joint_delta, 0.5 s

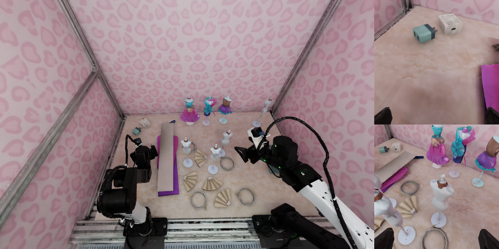R joints 21 49 46 -22 -10 -5, 281 -165 266, 77 49 -42, 54 -84 0, 85. L joints 2 90 24 38 -13 -11, 385 358 74, 84 26 -47, 34 -94 8, 93. Camera -105 90 878, 64 1 -77, -2 -100 -2

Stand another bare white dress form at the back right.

R644466487456569533501
